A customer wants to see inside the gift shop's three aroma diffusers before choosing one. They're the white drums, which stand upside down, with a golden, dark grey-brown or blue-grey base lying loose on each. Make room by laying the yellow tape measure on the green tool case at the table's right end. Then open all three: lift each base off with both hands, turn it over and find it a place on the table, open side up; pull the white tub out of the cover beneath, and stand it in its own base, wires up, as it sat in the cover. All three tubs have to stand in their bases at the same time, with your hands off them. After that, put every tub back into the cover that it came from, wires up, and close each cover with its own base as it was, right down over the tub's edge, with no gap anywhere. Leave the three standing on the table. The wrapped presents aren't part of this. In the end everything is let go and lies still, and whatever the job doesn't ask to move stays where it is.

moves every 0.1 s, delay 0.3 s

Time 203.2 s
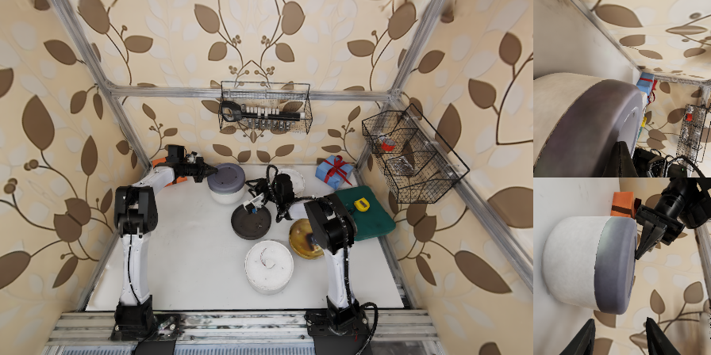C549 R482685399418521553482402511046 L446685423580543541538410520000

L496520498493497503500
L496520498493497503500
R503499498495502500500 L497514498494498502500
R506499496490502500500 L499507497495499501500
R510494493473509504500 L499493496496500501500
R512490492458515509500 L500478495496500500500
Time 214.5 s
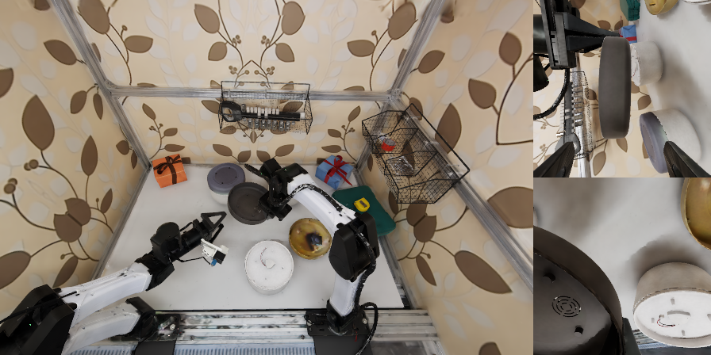C549 R504676354475597502575520437003 L466667347572516568476597503081

L500502500
L500502500
hold
hold
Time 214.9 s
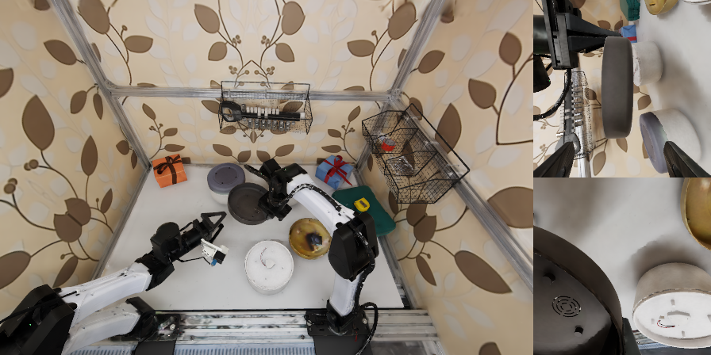C549 R504677354476597501575519437003 L466667347572516568476597503081

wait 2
L503499503
L506496507501499499500
L513495513
L520489519504499498500
L524484523505499497500
L523482524506499497500
L520484521505499497494
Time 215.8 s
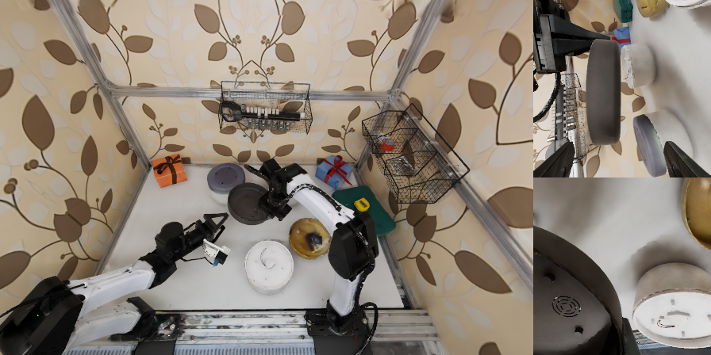C549 R504677354476597501575519437003 L467671347572520567474597500081

L518486518504499497494
L514488513503500497491
L511488510503500497494
L507487507503500497500
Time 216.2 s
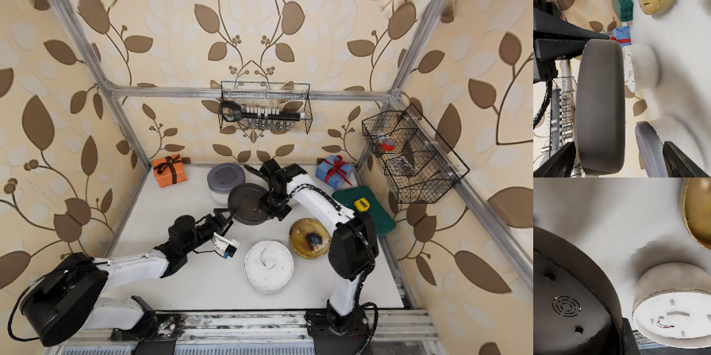C549 R504677354476597501575519436003 L473672354571520567473596500079

L506486506503500497500
L505486505503500497500
L505486505503500497500
L504487504503500497500
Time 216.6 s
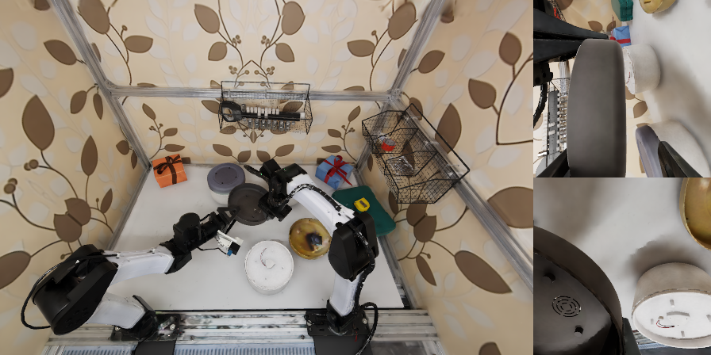C549 R504677354476597501575519436003 L476673356571520567473596500070

L504487504503500497500
L504489504502500498500
L503493502
L501497501
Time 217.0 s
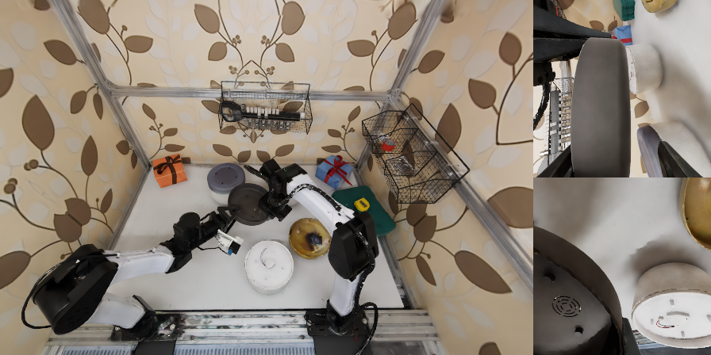C549 R504677354476597501575519436003 L476671357572519567473596501070

hold
L499502500
L499502500
L499502500
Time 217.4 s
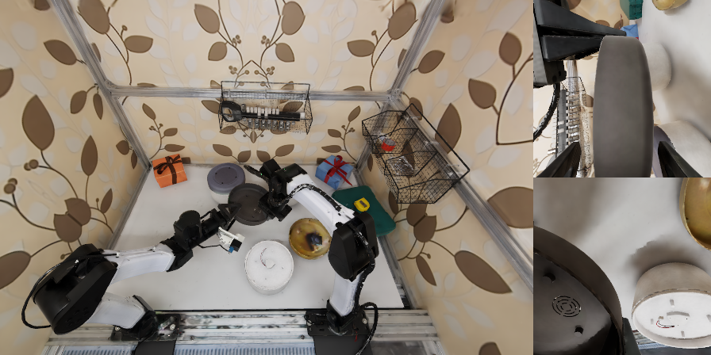C549 R504677354476597501575519436003 L477668357572516567475597503070

L499502500
L499502500
L499502500
hold
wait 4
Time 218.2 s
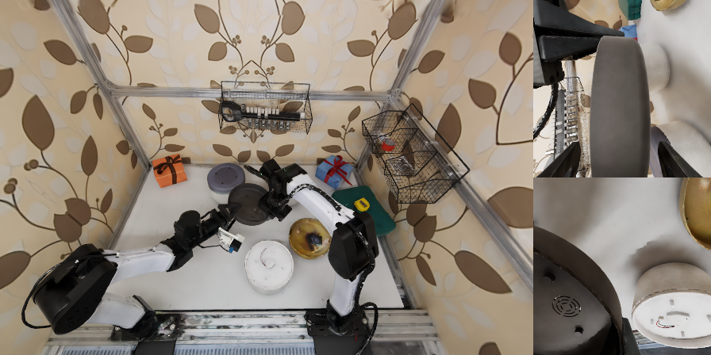C549 R504677354476597501575519436003 L477669357572517567475597502070

L500500500501500500460
L500500499501500500460
L500500499501500500469
L500498500501500499485
L500498500501500499485
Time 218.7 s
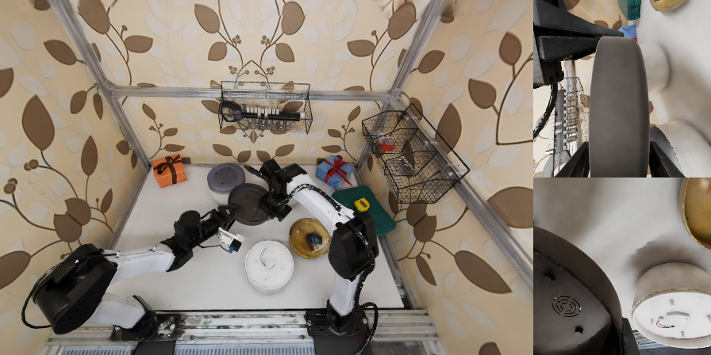C549 R504677354476597501575519436003 L477669357572518567474597502043

L500498500501500499486
R500500500500499500524 L500498499
R500500500500500500524
R500500500500500500516
L500497500
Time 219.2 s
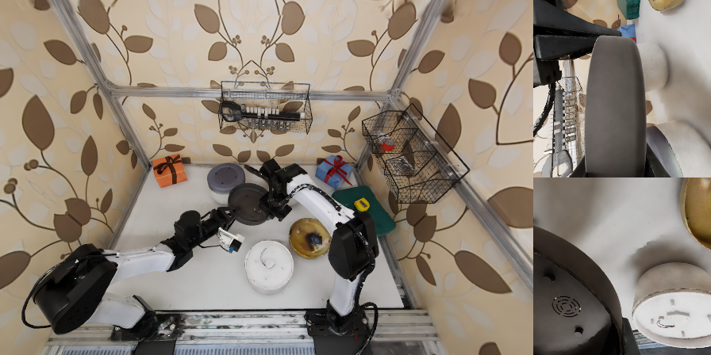C549 R504677354476597501575519436006 L477670357572518567474597502035

L500496500
L501496501
R506490493497499498500 L501496501
R512481487495499497500 L501496501
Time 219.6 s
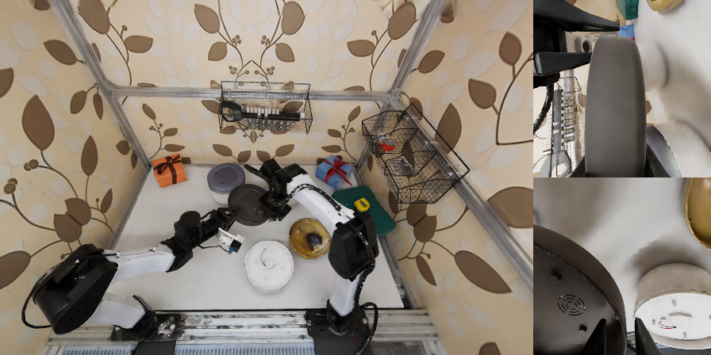C549 R504677355475597502575520436026 L477670357572518567474597501035

R511465490497496499500 L500496500
R510457494499493502500 L500497500
R521468492503483509500 L496502491495500497490
R533485485504474514500 L491507481488501495490
R549501471507467519492 L480508458478501490490
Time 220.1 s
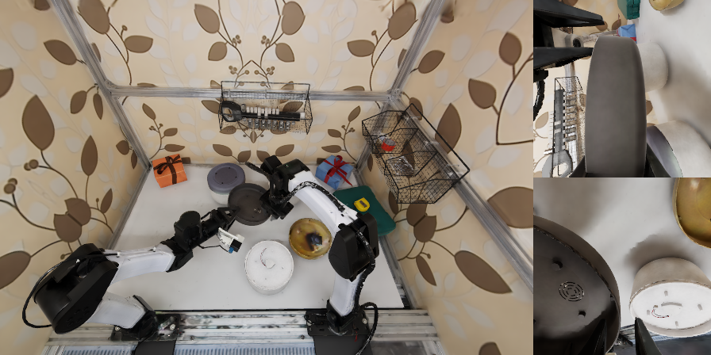C549 R506670353476597500576519438026 L477670357572517567475597502035

R553506464512462524492 L472504440470502484490
R547509457522461528489 L473494431461503475490
R538509455531462532493 L479490432453504468490
R525513454540466530493 L491489445445505465490
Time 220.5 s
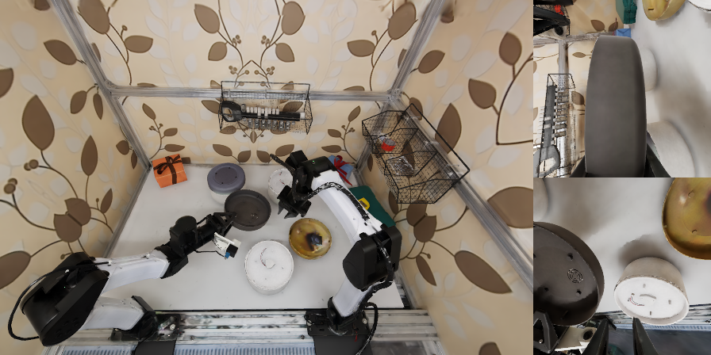C549 R517665351466594499581529450022 L474672353572521567478597493035

R517514456547471529500 L500492455440507464490
R507516463548479523500 L509498466435509466490
R502517470546486518500 L513495472435509467490
R497513482533492512494 L517491476435509468490
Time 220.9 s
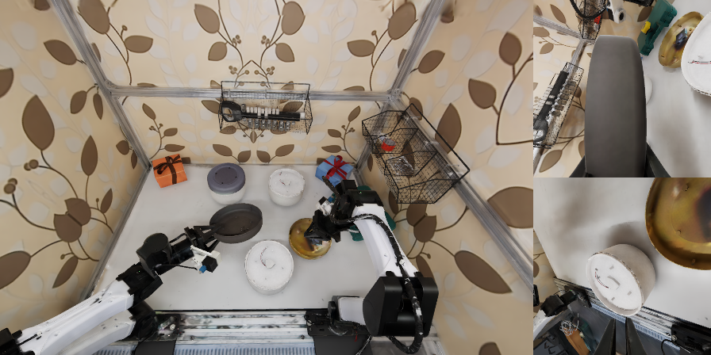C549 R536670334442582504580557480009 L466661333579512560511593466035

R496509489520496509494 L519484479437509468490
R496501498511498506500 L522481483438509469490
R496498500506498505500 L523481486438510471490
R496496501504499505500 L526482488438510473490
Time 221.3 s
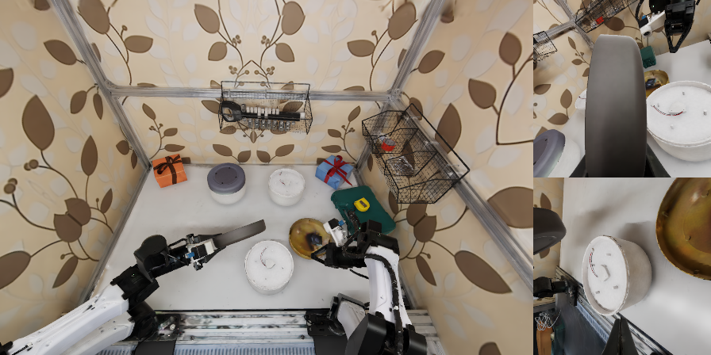C549 R540679321428564527568571515000 L469662325588515545536542416035

R496497501502499505500 L527481488439510474490
R496497501501500505500 L529483489439511476490
R496498500500500505500 L529485490439511478490
R497498500500500505500 L530489493439511481490
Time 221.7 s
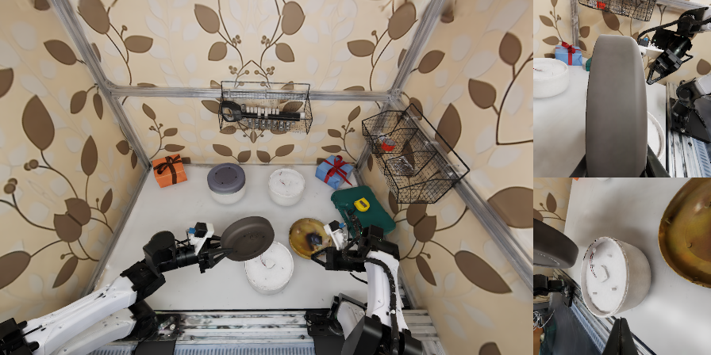C549 R540680320427561530568570522000 L476664322594515531534474410035

R498499500499500503500 L531492493439512484490
L533497495442512487490
L533501496445512489490
L526507497463509492490
